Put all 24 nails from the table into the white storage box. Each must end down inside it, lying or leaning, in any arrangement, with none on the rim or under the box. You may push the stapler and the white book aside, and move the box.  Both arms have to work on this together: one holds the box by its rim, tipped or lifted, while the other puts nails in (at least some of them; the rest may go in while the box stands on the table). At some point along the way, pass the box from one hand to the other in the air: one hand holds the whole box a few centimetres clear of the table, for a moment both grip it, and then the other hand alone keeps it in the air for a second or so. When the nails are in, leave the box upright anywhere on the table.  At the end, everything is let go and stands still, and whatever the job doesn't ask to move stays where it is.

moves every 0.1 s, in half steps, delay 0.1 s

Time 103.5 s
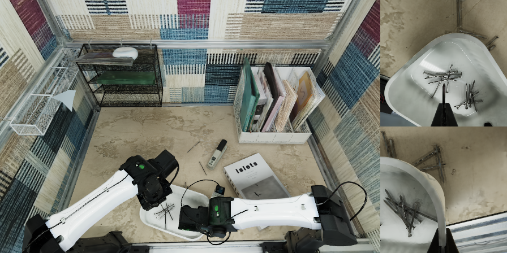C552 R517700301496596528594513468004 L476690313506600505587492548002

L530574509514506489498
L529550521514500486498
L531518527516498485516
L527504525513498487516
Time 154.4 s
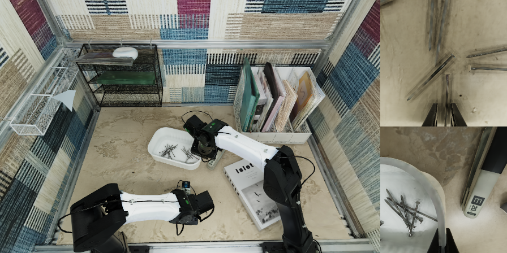C552 R516700369496596527594513468004 L497721312500597524600502491016

L507518502500502497483
L504520499499502498483
L499520498498502501494
L499522498
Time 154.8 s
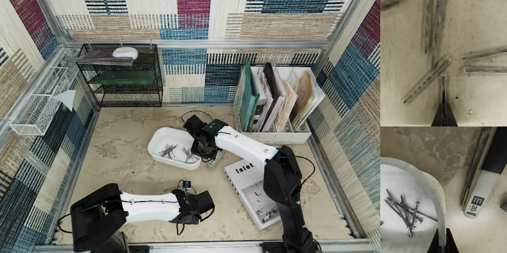C552 R516700369496596527594513468004 L498721313502597525600500491002

L499490498
L499458498
L499420498
L503382500
L506408501
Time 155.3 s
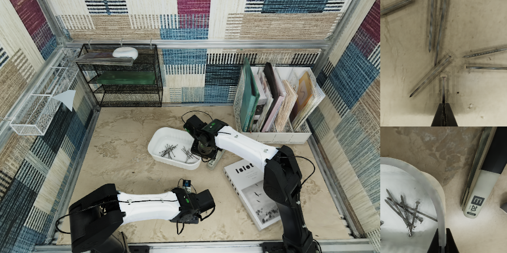C552 R516700369496596527594513468004 L498716313501597525600501491002

L495454497
L484496490495502507498
L485502491495502507498
L492502493
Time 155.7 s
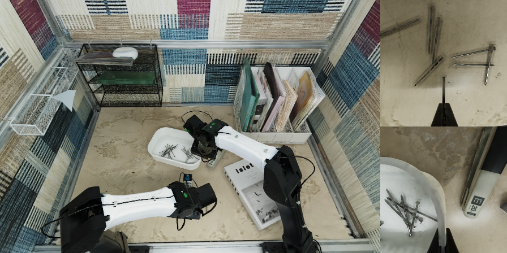C552 R516700369496596527594513468004 L499708314504596526600499490002

L493502495
L493502495
L493502495
L496500495
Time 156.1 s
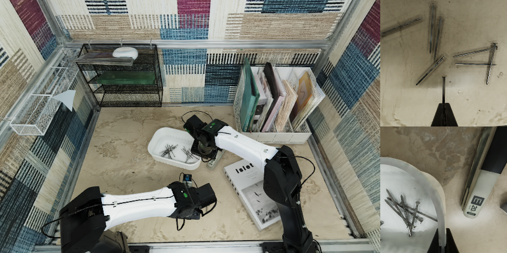C552 R516700369496596527594513468004 L498708313503597526600500490002

L498500497
hold
hold
hold
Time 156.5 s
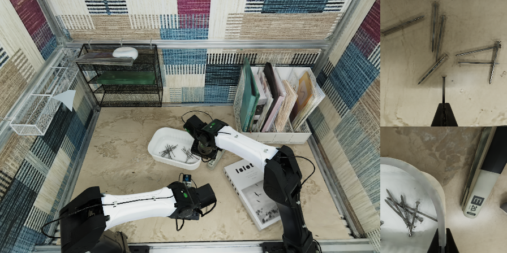C552 R516700369496596527594513468004 L498708313502597525600501490002

hold
hold
hold
hold
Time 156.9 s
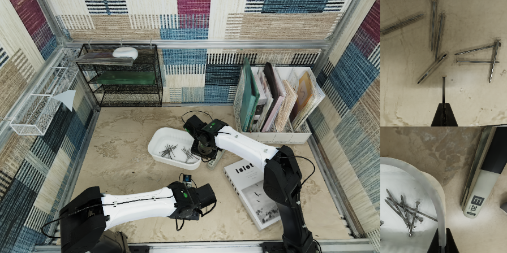C552 R516700369496596527594513468004 L498708313502597524599501489002

L498484514
L493472531
L485436565502494493498
L481406596503488488498
L475382614506482482498
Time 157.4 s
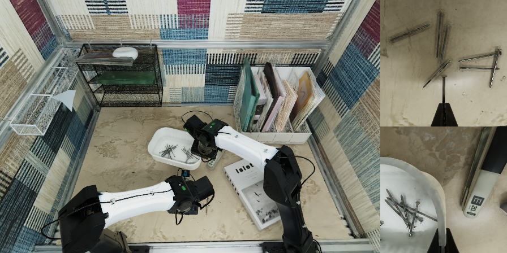C552 R516700369496596527594513468005 L496704319501597524600500493002

L473372615508480481498
L468378612508480481498
L465386611505478481498
L462422624504478482498
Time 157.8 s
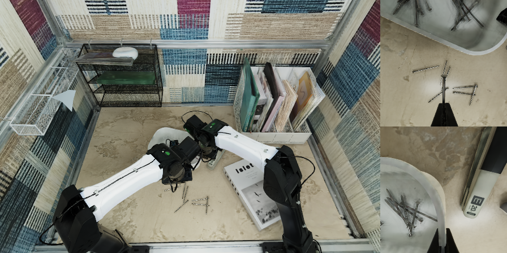C552 R516700369496596527594513468005 L492684340508595530599489508002

L463452634504476482498
L465496637505478483498
L470516640508480481498
L484560625512482480498
